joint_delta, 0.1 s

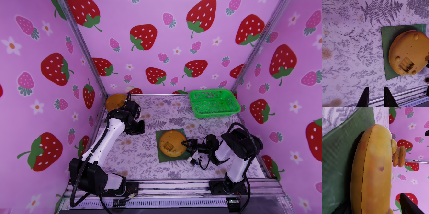R joints 21 107 12 69 -51 -107, 238 -81 43, 28 92 -27, 12 25 96, 62. L joints -16 80 75 -69 12 -19, 265 189 187, 19 -29 -94, -1 -96 29, 20. Camera -118 77 874, 64 -1 -77, -1 -100 0

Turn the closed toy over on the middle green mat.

R496449514400514477501 L500500500500500500499
